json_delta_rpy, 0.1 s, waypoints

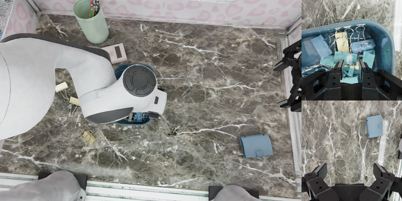R 335 -305 313, 1 1 -100, -100 -2 -1, 85. L 319 74 65, 8 13 -99, -99 14 -6, 28. Camera 147 -3 754, 28 2 -96, 8 -100 0

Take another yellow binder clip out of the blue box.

{"left": {"position": {"x": 0.1, "y": -2.7, "z": -3.0}, "rotation": {"roll": -0.2, "pitch": 0.5, "yaw": 0.5}}}
